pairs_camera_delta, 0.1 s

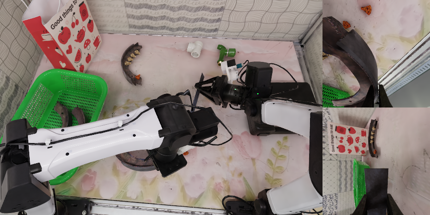R 131 -65 696, -80 -22 56, 44 42 79, 26. L 2 148 571, -7 53 85, 48 76 -43, 7. Camera 711, -2 -45 -89

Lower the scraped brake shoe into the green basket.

R: position x=+58 y=+0 z=+0 rotation rx=-1.9 ry=+9.4 rz=+11.4 grip=-26 | L: position x=-40 y=-39 z=-28 rotation rx=+0.8 ry=-7.8 rz=-15.2 grip=-7
